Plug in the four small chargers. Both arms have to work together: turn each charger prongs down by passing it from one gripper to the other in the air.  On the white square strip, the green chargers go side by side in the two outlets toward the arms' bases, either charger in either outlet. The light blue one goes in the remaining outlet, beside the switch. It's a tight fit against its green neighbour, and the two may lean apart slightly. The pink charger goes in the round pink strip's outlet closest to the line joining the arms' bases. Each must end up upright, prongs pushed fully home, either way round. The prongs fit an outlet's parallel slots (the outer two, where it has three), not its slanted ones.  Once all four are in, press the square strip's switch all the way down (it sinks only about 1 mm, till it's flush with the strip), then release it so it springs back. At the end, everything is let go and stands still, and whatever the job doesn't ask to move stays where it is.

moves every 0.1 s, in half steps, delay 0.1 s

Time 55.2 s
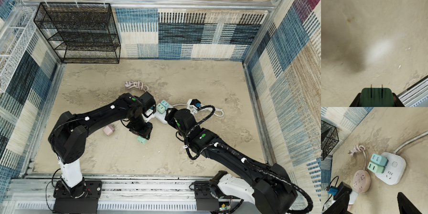C561 R517696352472557577573565478066 L487719332522595479583470453039

R472492490501508498500 L527468518465452481490
R472492490501508498500 L528466520465452481490
R470494488501508498500 L529466523465452479490
R470494488501506498500 L531466526465452479490
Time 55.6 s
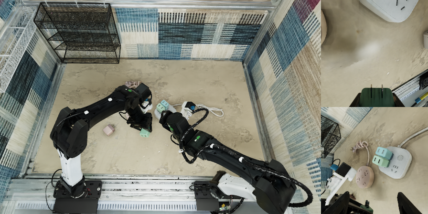C561 R512695349472557577573565479066 L490715339535590475588459478039

R470494488501508498500 L532466528465452479490
R472494489503508497500 L533464529465454479490
R470494488503508497500 L535464532468454478490
R469494487502506501500 L533464531468454478490
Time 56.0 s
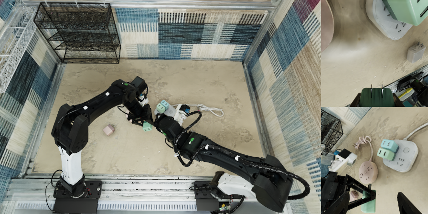C561 R506695345472557577573565479066 L492712345548584474588452505039

R466492488499504502500 L528468527470456479490
R473492493 L526472521475466483490
R483494499 L524474521476468484490
R495498502 L523474518476470486490
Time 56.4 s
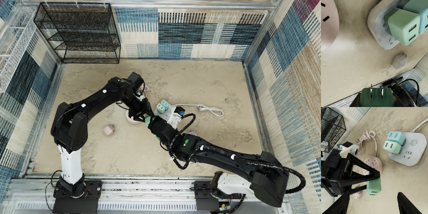C561 R500694343470557577572566479066 L494709350557578476581449528039

R500500504 L521474517478470484490
R500500504 L518476514482476486490
R500500504 L519478512482478486490
R498500504 L516478509479478487490
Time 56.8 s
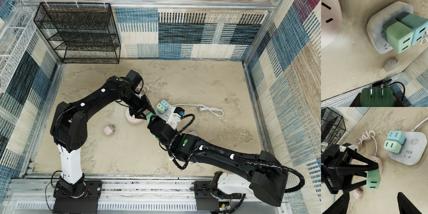C561 R500694343471557577572566478066 L496708354563575479575449542039

L516478509478476486490
L516478509478476486490
L514480504484484487490
L512484496488492488490
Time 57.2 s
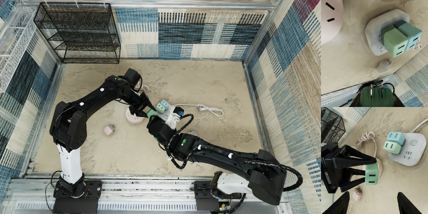C561 R500694343473557578572565478066 L497706357566573482568451554039

L510488491491496490490
L509488489491498490490
L509490489493500491490
L507488488493500491490
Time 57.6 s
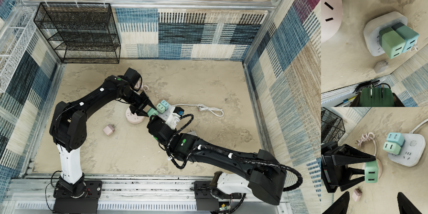C561 R500694343473557578572565478066 L497706357568571483566451557039

L506488490494500493490
L503490493496500494490
L502490496
L501492498
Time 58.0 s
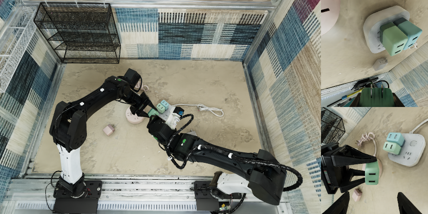C561 R500694343473557578572565478066 L498705356570569481565451559039

L500492500
L499492502
L499494502
L499494502
L499494502
L499494502
L500496500
